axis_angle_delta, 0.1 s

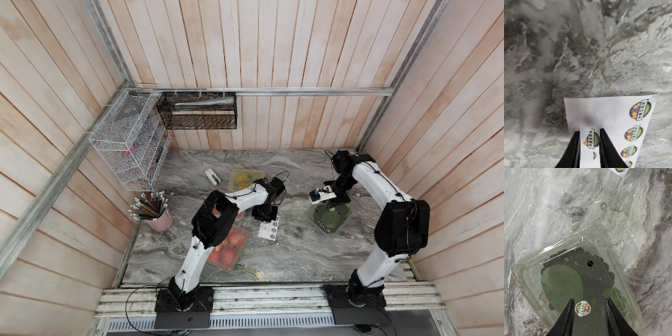R 309 -245 139, -7 23 -97, 97 26 0, 31. L 301 -1 14, -2 -8 -100, -28 -96 8, 18. Camera -123 67 901, 64 -1 -77, -2 -100 0

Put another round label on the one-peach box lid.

right position: -0.6 2.7 0.1; rotation: -0.55 0.02 0.83 5.2; gripper: 3.2
left position: -0.3 0.9 3.3; rotation: 0.97 0.06 0.24 1.7; gripper: 1.2
